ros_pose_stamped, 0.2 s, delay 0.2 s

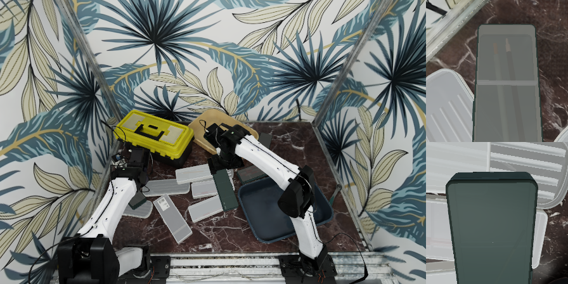R 327 -1 156, 14 5 -99, 26 -96 -1, 90. L 270 386 143, 32 53 -78, 70 -69 -18, 85. Camera -112 54 883, 63 -1 -78, -1 -100 1
right_pose: {position: {x: 0.3268, y: -0.0012, z: 0.1557}, orientation: {x: -0.989, y: -0.132, z: -0.071, w: 0.015}}
right_gripper: {position: 0.0898}
left_pose: {position: {x: 0.2701, y: 0.3862, z: 0.1431}, orientation: {x: -0.880, y: -0.340, z: -0.262, w: 0.202}}
left_gripper: {position: 0.0855}

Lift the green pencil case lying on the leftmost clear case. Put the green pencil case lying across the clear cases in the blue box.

right_pose: {position: {x: 0.3206, y: -0.0005, z: 0.1523}, orientation: {x: -0.989, y: -0.133, z: -0.059, w: 0.008}}
right_gripper: {position: 0.0886}
left_pose: {position: {x: 0.2699, y: 0.3862, z: 0.1430}, orientation: {x: -0.880, y: -0.340, z: -0.262, w: 0.202}}
left_gripper: {position: 0.0842}
